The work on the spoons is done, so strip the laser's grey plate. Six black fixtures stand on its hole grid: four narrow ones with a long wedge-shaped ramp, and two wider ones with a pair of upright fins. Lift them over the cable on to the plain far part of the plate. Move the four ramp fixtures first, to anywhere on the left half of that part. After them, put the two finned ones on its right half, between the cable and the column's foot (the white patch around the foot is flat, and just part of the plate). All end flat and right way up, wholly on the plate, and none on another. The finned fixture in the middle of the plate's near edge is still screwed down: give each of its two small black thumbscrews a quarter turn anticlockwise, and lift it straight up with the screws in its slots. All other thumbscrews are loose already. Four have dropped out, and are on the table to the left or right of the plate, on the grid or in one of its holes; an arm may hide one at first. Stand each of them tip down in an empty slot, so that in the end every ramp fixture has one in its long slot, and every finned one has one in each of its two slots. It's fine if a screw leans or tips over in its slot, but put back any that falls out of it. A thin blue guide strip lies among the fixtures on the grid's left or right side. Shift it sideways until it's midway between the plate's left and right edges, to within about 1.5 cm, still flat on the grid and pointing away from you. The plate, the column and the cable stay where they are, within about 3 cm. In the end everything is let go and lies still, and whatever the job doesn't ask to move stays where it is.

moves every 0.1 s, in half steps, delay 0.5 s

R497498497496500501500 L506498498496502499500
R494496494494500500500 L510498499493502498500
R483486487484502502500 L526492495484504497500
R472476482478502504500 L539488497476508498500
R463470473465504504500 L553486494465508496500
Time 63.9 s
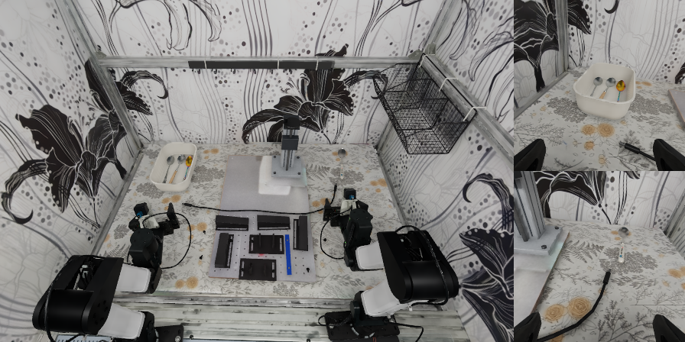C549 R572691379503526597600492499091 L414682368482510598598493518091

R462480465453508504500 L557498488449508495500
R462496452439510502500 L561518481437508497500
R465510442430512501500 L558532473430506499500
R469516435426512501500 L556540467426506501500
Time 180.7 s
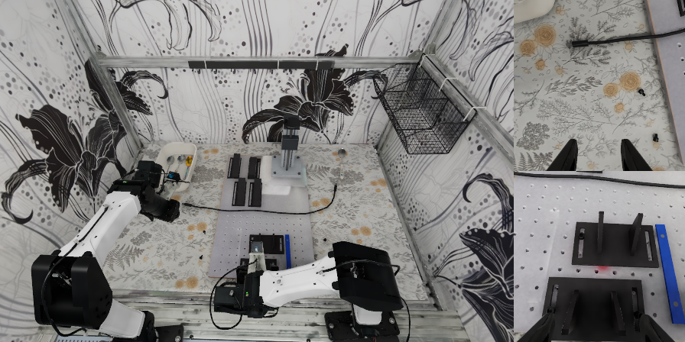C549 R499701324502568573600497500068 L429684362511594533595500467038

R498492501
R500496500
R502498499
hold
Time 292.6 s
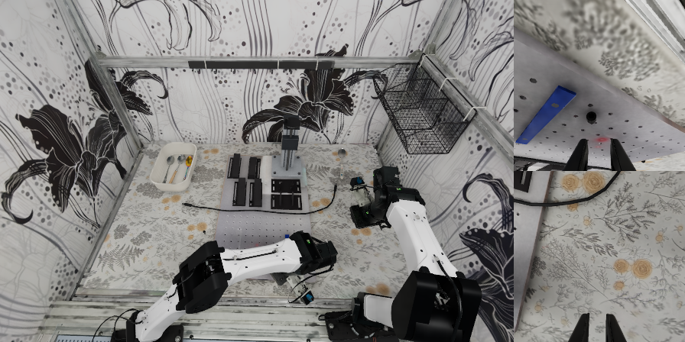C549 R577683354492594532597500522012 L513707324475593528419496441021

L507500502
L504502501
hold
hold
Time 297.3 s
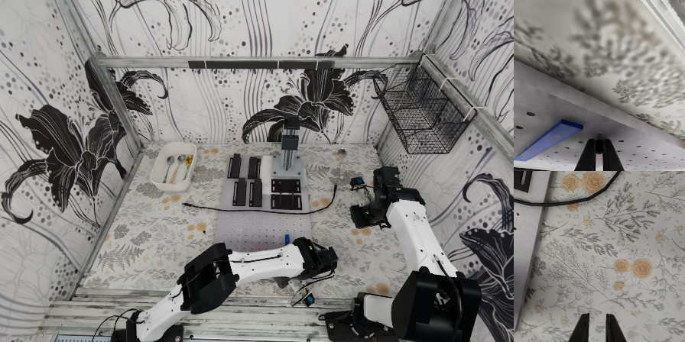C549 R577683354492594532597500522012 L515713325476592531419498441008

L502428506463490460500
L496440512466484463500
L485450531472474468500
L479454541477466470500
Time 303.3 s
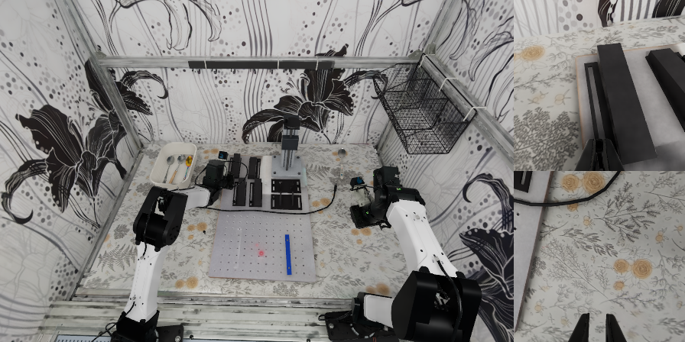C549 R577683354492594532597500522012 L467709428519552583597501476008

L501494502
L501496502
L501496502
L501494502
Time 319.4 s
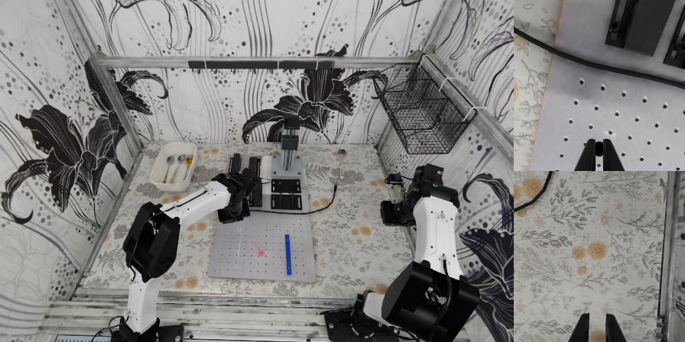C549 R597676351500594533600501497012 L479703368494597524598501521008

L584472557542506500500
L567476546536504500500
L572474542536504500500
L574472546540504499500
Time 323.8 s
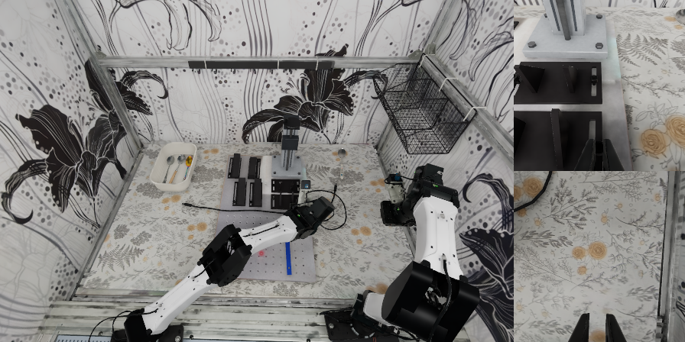C549 R597676351500594533600501497012 L541707391507550586600499493008

hold
hold
hold
hold
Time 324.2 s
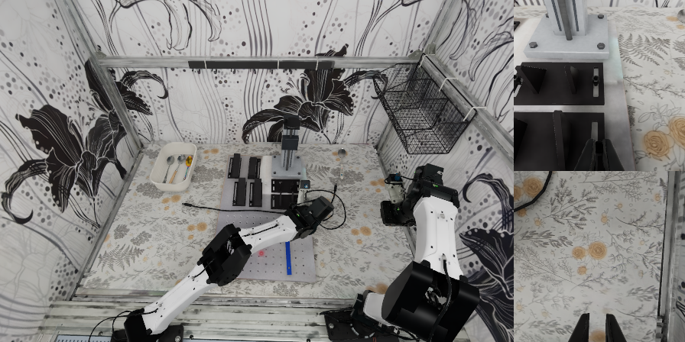C549 R597676351500594533600501497012 L541707391506550586600499493008

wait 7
L499498498
L497498497
L495496498
L498488501
L501474504504500494500
L504474505504500494500
L504474505504500494500
L504474505504500494500
L504474505504500494500
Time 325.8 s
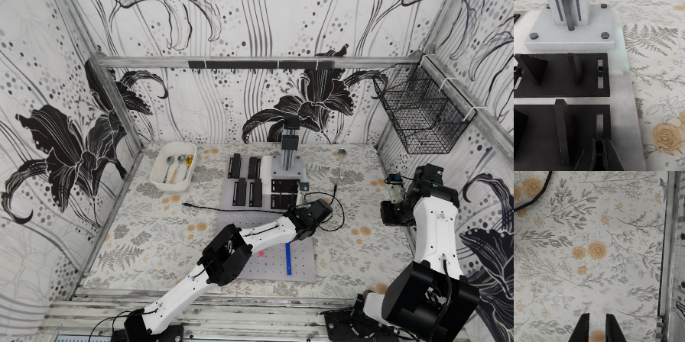C549 R597676351500594533600501497012 L539710390505552585600502493008

L504476505502500495500
L504478505502500495500
L504486505
L503492503
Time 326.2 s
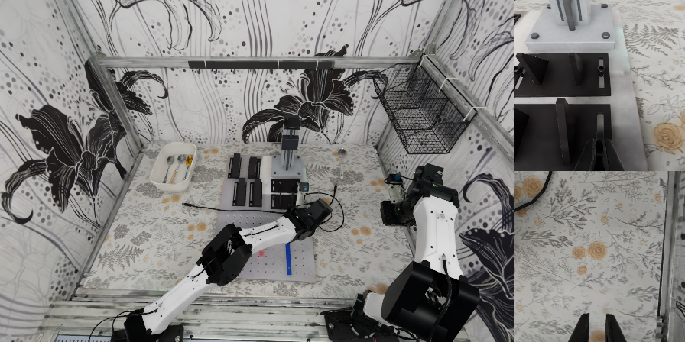C549 R597676351500594533600501497012 L539710390505552586600502493008

L503496503
L503496501
L503496501
L503498501
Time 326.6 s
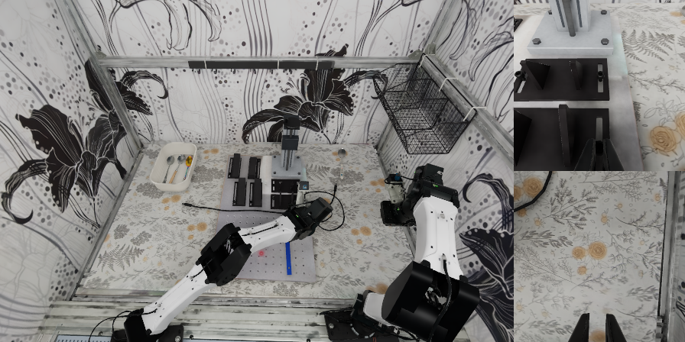C549 R597676351500594533600501497012 L539708391506551586600500493008

L503498501
hold
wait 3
L499506498
L499512498
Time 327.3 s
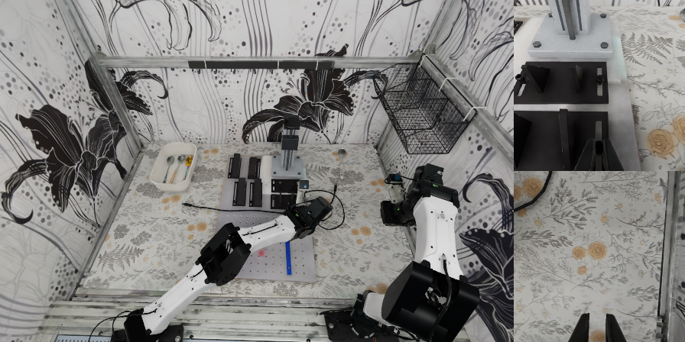C549 R597676351500594533600501497012 L540707391506550586600499493008

L497516499499500503500
L497522497
L497528497
L495532498496500506500
L494532496496500506500
L494532496496500506500
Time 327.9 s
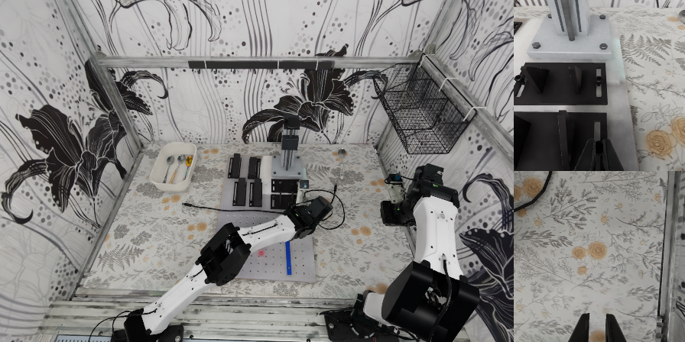C549 R597676351500594533600501497012 L540707391506550586600499493008

L494532496496500506500
L494532496496500506500
L494532496496500506500
L494532496496500506500
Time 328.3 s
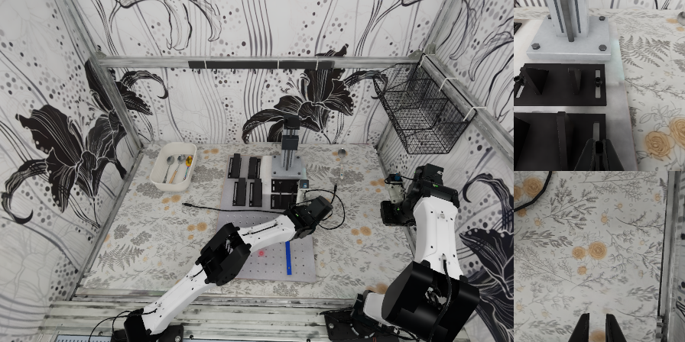C549 R597676351500594533600501497012 L540707391507550586600498493008

L494532496496500506500
L494530496496500506500
L494530496496500506500
L494528496498500505500
L495522498
L497512497
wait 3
L500500500500500500514
L500500500500500500509
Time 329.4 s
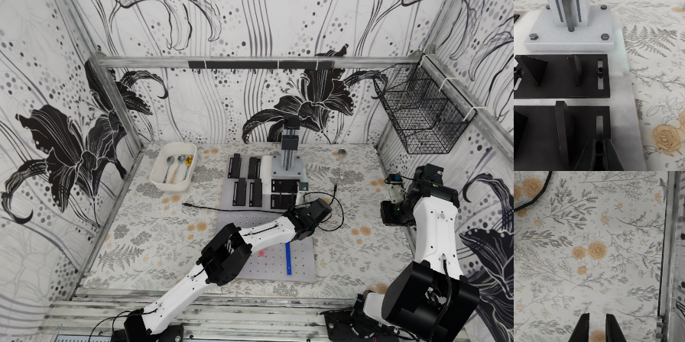C549 R597676351500594533600501497012 L539710391506551586600501493008

hold
hold
hold
hold
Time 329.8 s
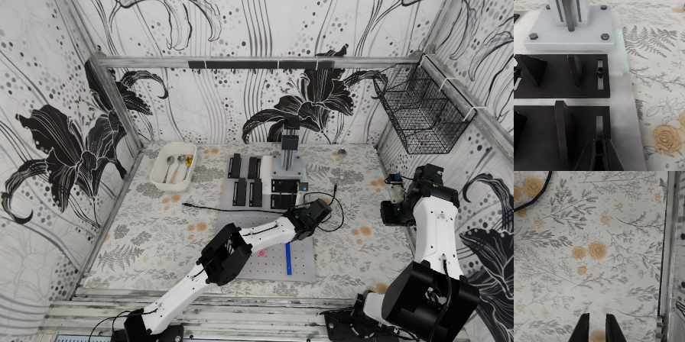C549 R597676351500594533600501497012 L539711391506551586600500493013

hold
L503488501
L503478501501500497500
L505468502
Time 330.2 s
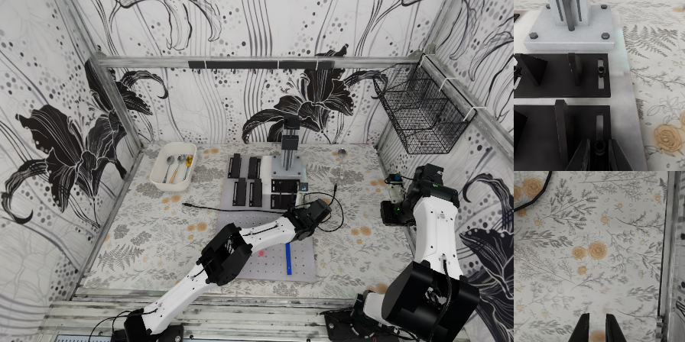C549 R597676351500594533600501497012 L539711391506551586600500493018

L506456504504500494500
L508446504506500492500
L508436506507500489500
L508432506507500489500
L508426506507500489500
L508412504507500489500
L509398501505500490500
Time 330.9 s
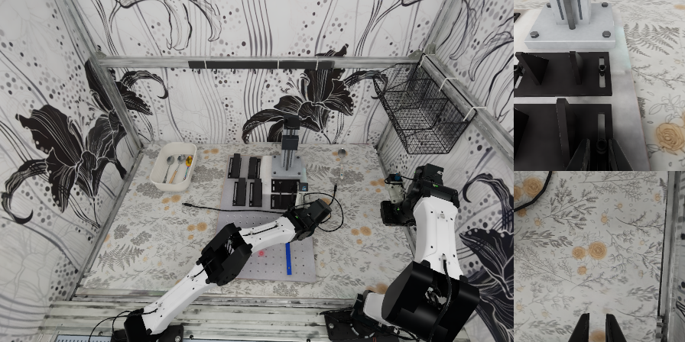C549 R597676351500594533600501497012 L539711390505552585600501493018

L504386486500500489500
L501378472494500489500
L493392443485500488514
L488414424477500489514
L489436426478500491508
L486462418473500495500
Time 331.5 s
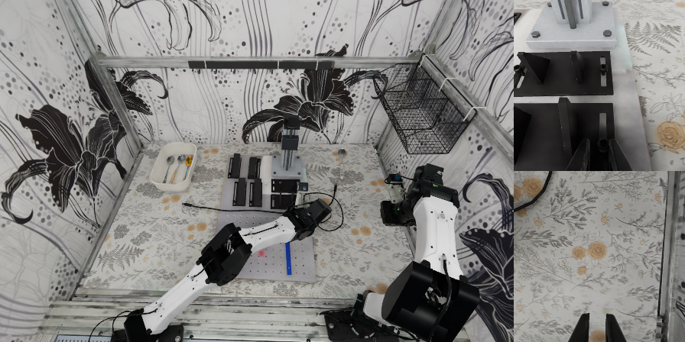C549 R597676351500594533600501497012 L538709390504553585600503493018

L480482412469498496500
L474488407465498497500
L474480403465498496500
L476472402466498493500
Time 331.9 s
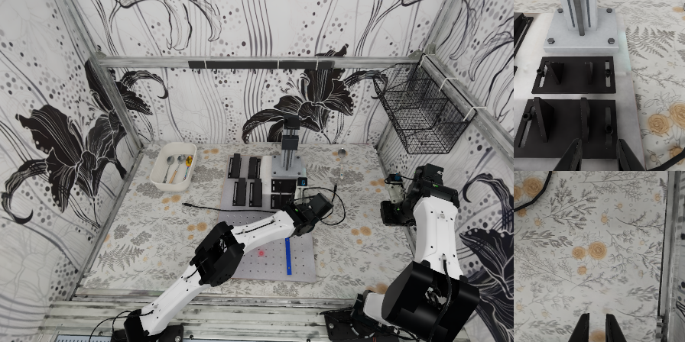C549 R597676351500594533600501497012 L536700383505560580600501493031

L477468404466496493500
L476472402466496493500
L478476406466496495500
L475478411469496496500
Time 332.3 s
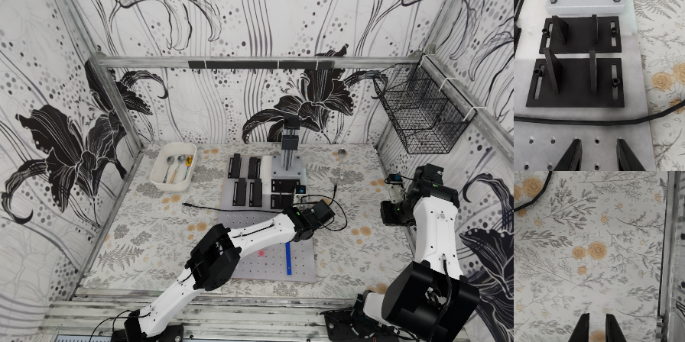C549 R597676351500594533600501497012 L533705371503573568600503493031

L482474430475496496500
L483470440479496495500
L486466448483496493500
L485466452485498495500
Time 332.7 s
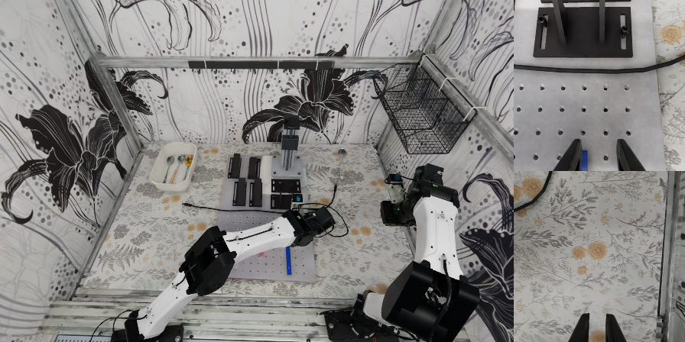C549 R597676351500594533600501497012 L529706357502584554600502494031

L489464457487498494500
L494462464490498495500
L495462468492498494500
L494462470494498494500
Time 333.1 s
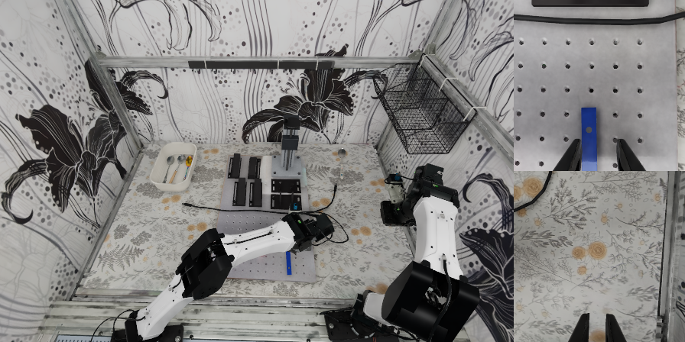C549 R597676351500594533600501497012 L527708349501590544600502495031

L494462470494498494500
L493462468494498494500
L496460476496498495500
L495460480
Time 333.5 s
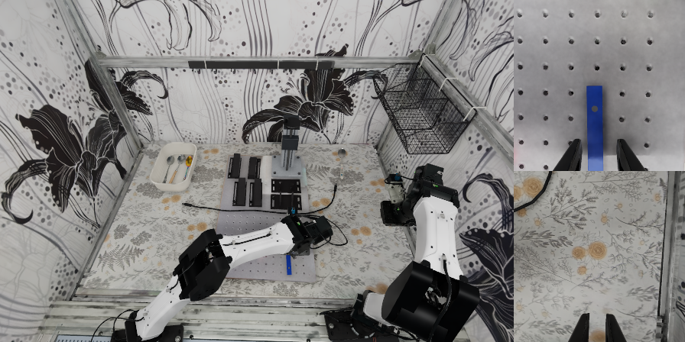C549 R597676351500594533600501497012 L526709344500592538600502495031

L497458486
L498458488
L499458490500498494500
L499458490500498494500
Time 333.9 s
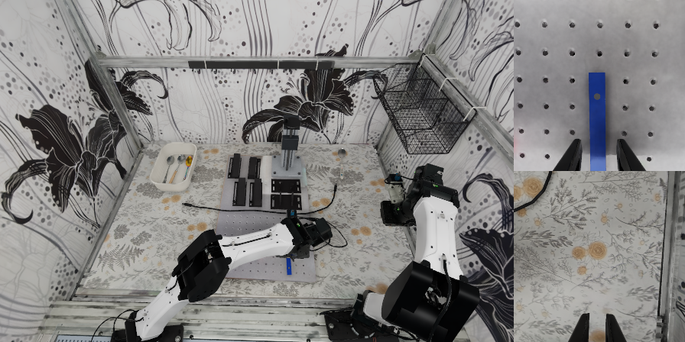C549 R597676351500594533600501497012 L525710342500594535600501495031

L499462492
L500474494
L499492496
L499504498
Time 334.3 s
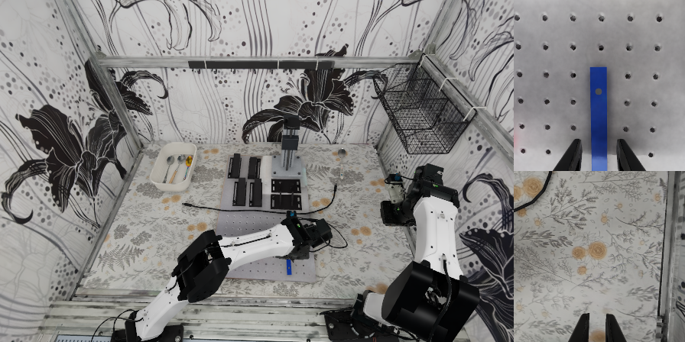C549 R597676351500594533600501497012 L525709341500594534600502495031

L500506500
L501504502
L501504502
L501504502
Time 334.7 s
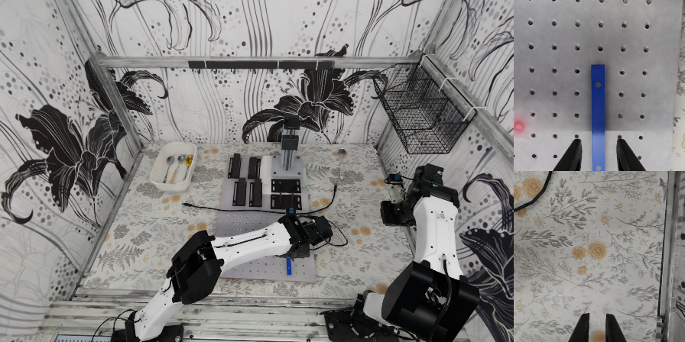C549 R597676351500594533600501497012 L525704340503594534600499496031

L501504502
L501504502
L501504502
L501504502
L501504502
L501504502
L501504502
L503504501
L502504499
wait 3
L501510502
L501516502
L500530500
L497544499
L495554498
L495558498
L497544499
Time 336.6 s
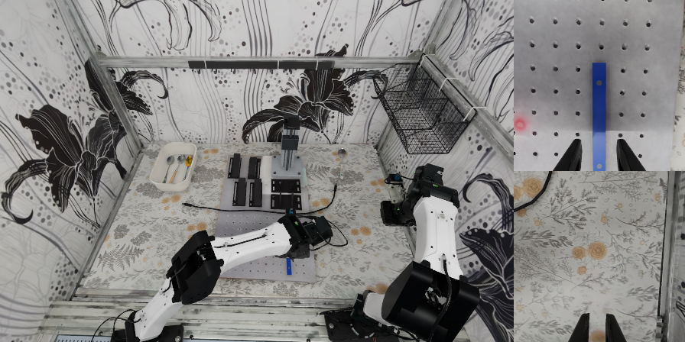C549 R597676351500594533600501497012 L525704340503594534600499496031

L498530501
L500518500
L497514499
L495514498
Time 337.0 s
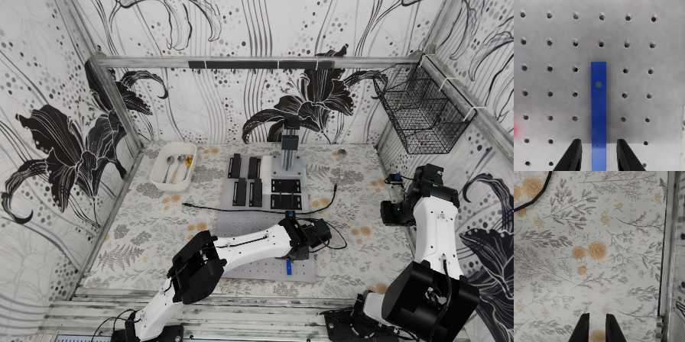C549 R597676351500594533600501497012 L525709340502594534600499496031

L492516496
L492516496499500504495
L492514496499500504495
L495508498499500504490
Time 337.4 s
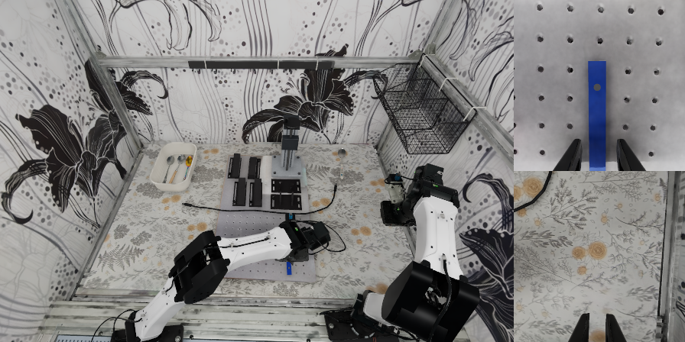C549 R597676351500594533600501497012 L525711340503594535600498496031

L497504499501500502490
L500500500501500502490
L500498500502500499490
L500498500500500500492
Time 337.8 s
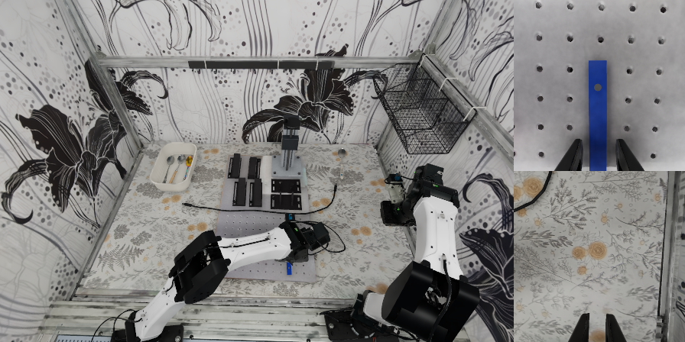C549 R597676351500594533600501497012 L525713340502594534600499496027

L500498500502500499493
L500498500500500500495
L500498500500500500495
L500492500500500500505
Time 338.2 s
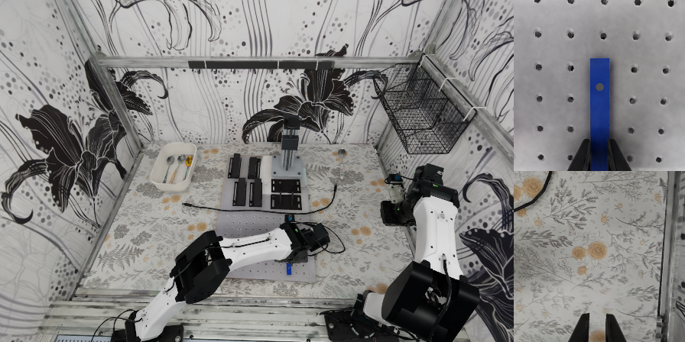C549 R597676351500594533600501497012 L524713340502594534600499496015

L500488500
L500474500
L500458500
L490444501
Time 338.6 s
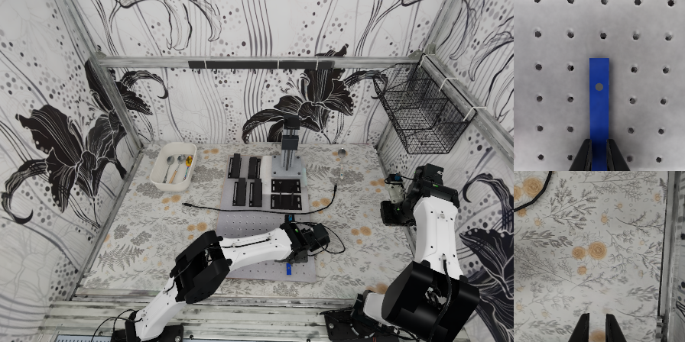C549 R597676351500594533600501497012 L524713340502594534600500496014

L481430507
L456432513504502494500
L434428517506502492500
L421444523507502489500
L437460531508502487500
L456474526508504487500
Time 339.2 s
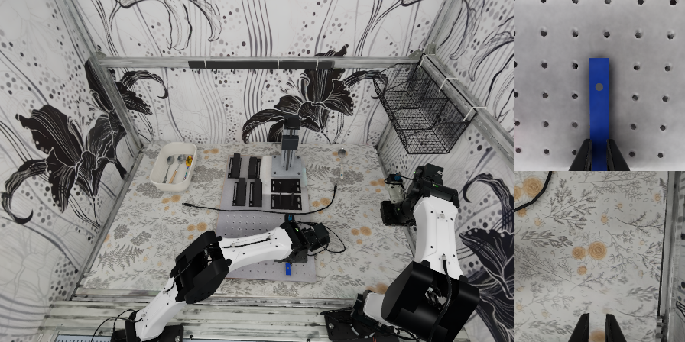C549 R597676351500594533600501497012 L523712339499594533600502496014

L479478520506506487500
L490480519506506487500
L494478519505506485500
L493480517505504485500
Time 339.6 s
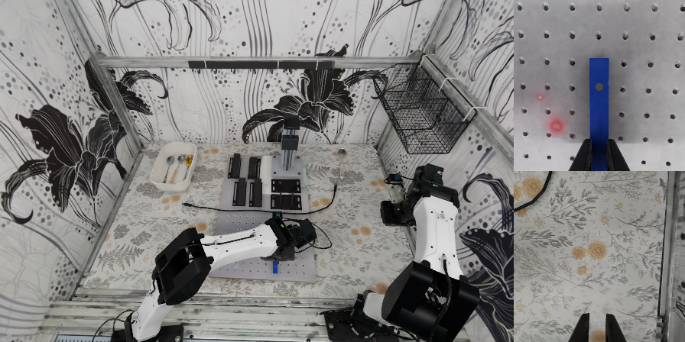C549 R597676351500594533600501497012 L509707340498594533600503496014

L495478515504504486500
L503474514504502486500
L508476512504502488500
L510480509504502488500
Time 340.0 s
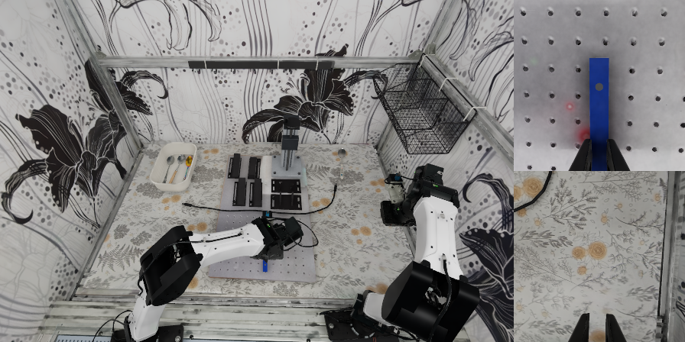C549 R597676351500594533600501497012 L504710341499594534600503495014

L507482508504502488500
L507484508503502490500
L510480509503502490500
L512476511502502489500
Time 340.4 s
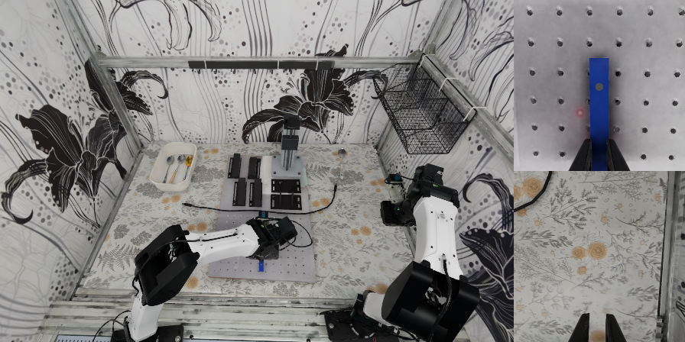C549 R597676351500594533600501497012 L502711342500594534600502494014

L510476509503502490500
L507476508503502490500
L507476508501502491500
L505476507501502491500
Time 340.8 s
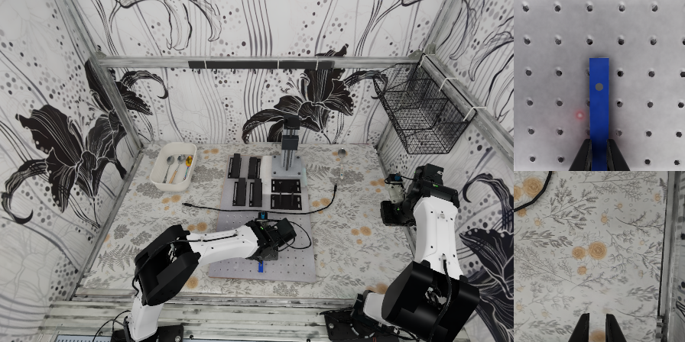C549 R597676351500594533600501497012 L502713342501594535600501494014

L507474508502500493500
L506478506502500493500
L505488502
L504496501
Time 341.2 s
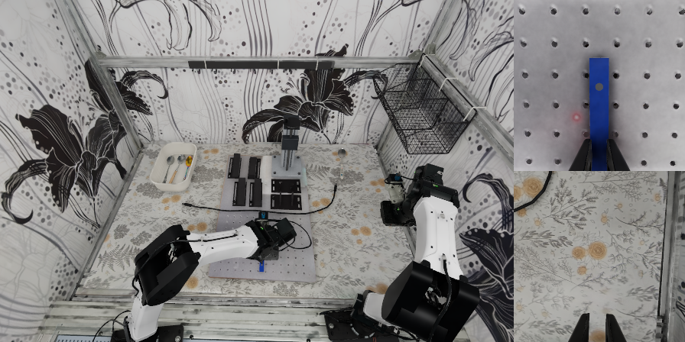C549 R597676351500594533600501497012 L502713342502594535600500493014

L503498501
L503498503
L503498503
L503498503
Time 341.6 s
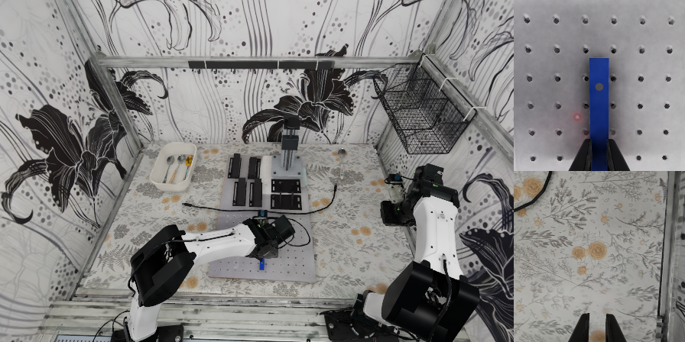C549 R597676351500594533600501497012 L503710343505593535600497493014

L503498501
L503498501
L503498501
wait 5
L500504500
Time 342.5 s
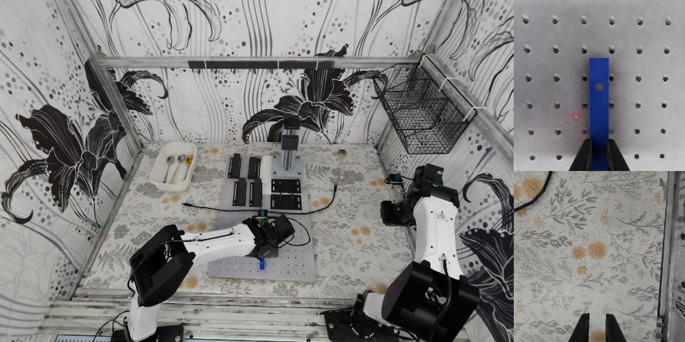C549 R597676351500594533600501497012 L503710343505593535600497493014

L498506501
L497510499499500503500
L497512499
L495516498
L495518498498500505500
L492522496498500507500
L492524496496500508500
L492524496496500508500
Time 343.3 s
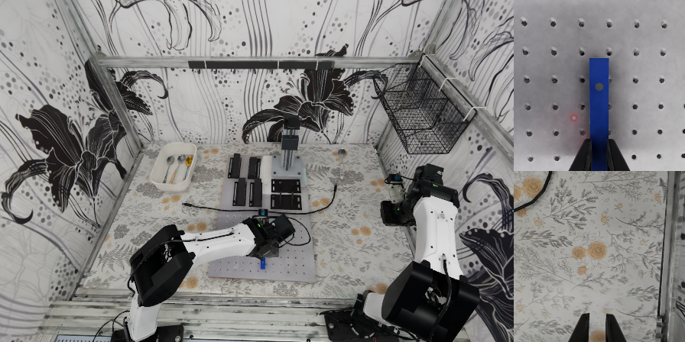C549 R597676351500594533600501497012 L504710343506593536600496493014

L492524496496500508500
L492524496496500508500
L492524496496500508500
L492522496496500508500
L492516496
L495506498
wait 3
L500500500502500499519
L500500500502500499519
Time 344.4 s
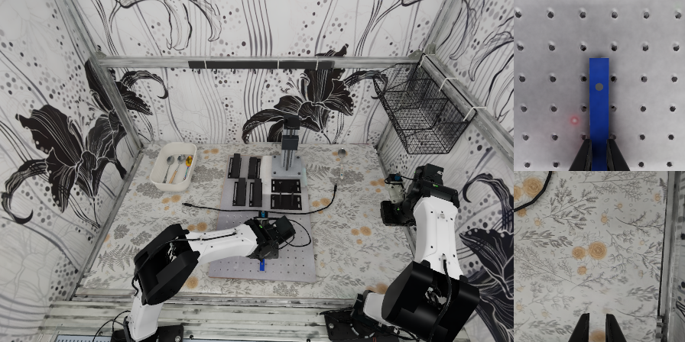C549 R597676351500594533600501497012 L503713343503594534600499493014

L500500500502500499512
hold
hold
hold
L497496499
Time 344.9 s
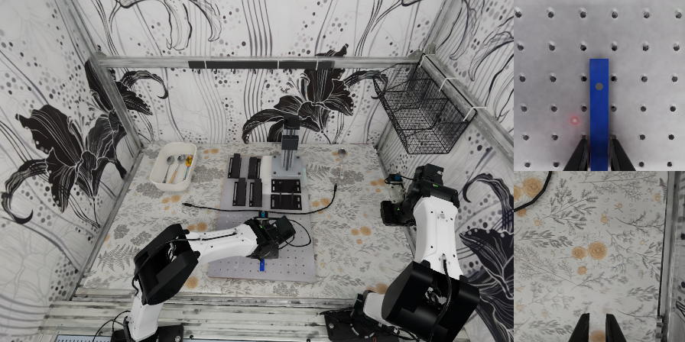C549 R597676351500594533600501497012 L503712343503594534600499493032

L497492499
L497478499
L497462499
L494440508502500499500
L497418520508500497500
L490402544516500497507
L480396562522500496507
L467398588531500498500
L462402602537500497500
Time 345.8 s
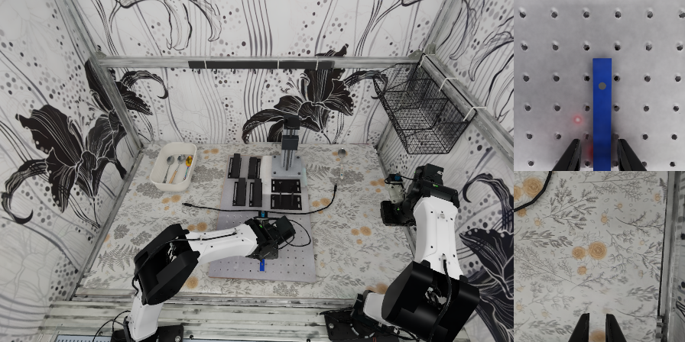C549 R597676351500594533600501497012 L502711343502594534600501493032

L461402613540502499500
L470398619545504495500
L479400609542506494500
L485404596540506492500
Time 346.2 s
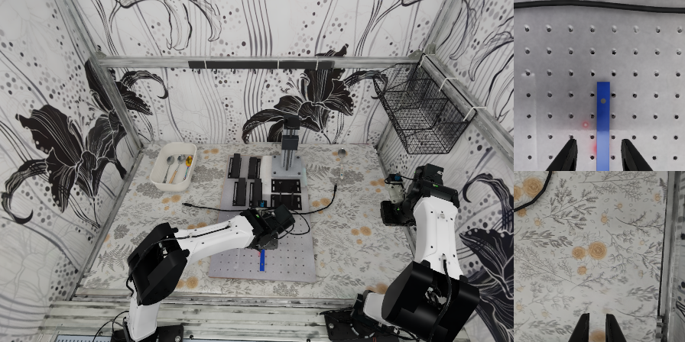C549 R597676351500594533600501497012 L500700351502591541600500494038

L496416573533506492500
L502426554527506493500
L508438535521504493500
L510444522516504492500
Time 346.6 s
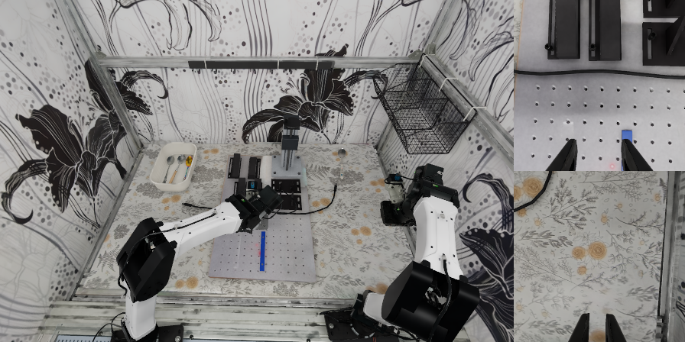C549 R597676351500594533600501497012 L493691367500584555600503495038

L509450518514502491500
L507454514512502492500
L507454514511500490500
L507454513511500490500
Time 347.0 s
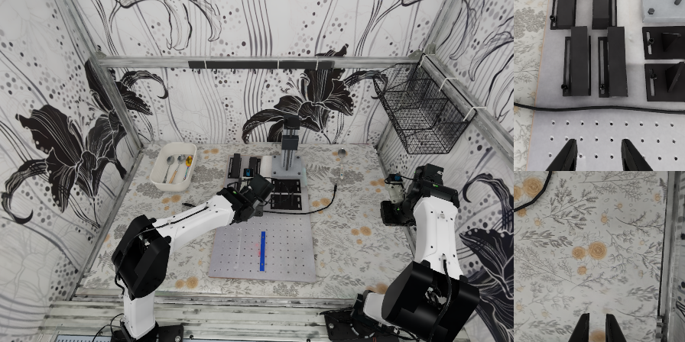C549 R597676351500594533600501497012 L491687375501578562600504494038

L507458513509500490500
L505470509508500493500
L504488505
hold
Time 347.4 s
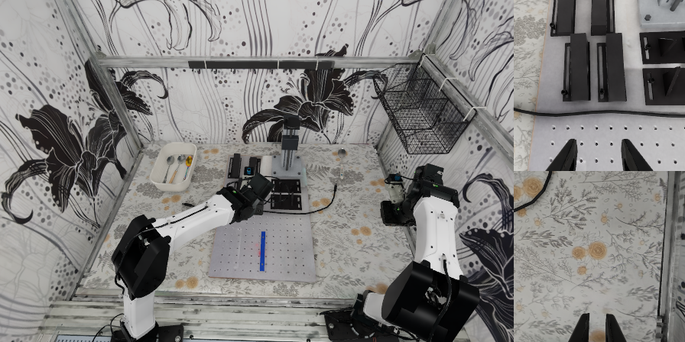C549 R597676351500594533600501497012 L491686376502577564600504493038

L499510498
L499510496
L499510496
L497510497
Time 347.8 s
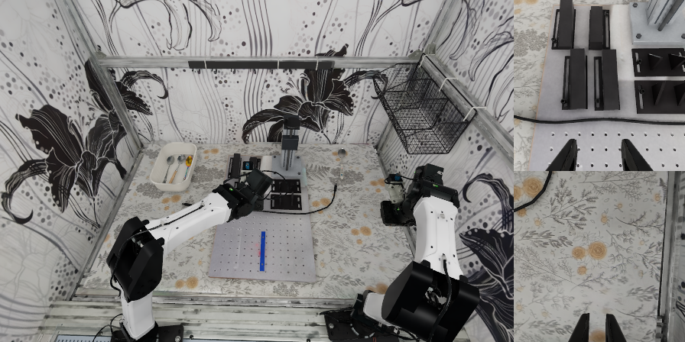C549 R597676351500594533600501497012 L492679378505573568600499493038

L499510496
L499510496
L497510497
L499508496
L499506498
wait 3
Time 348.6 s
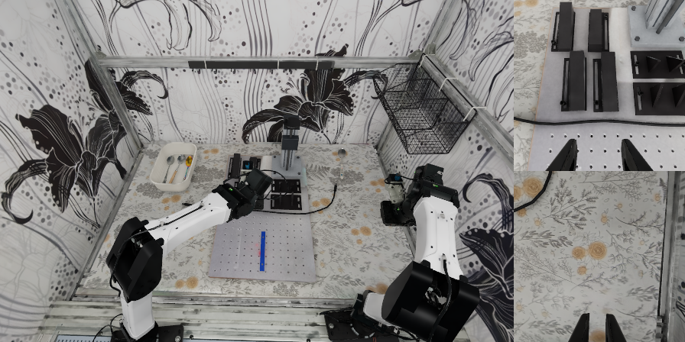C549 R597676351500594533600501497012 L492680377505573568600500493038

hold
hold
hold
hold
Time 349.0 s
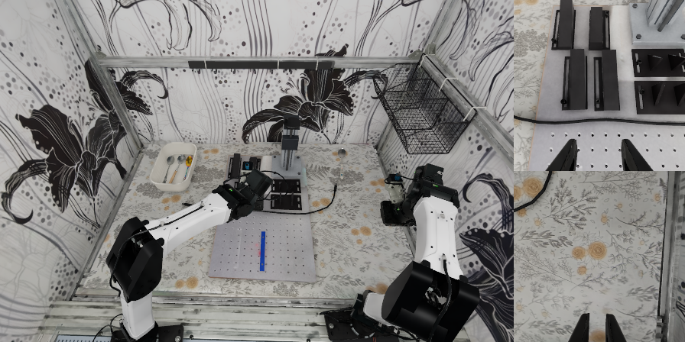C549 R597676351500594533600501497012 L492680377505574567600500493039

hold
hold
hold
hold
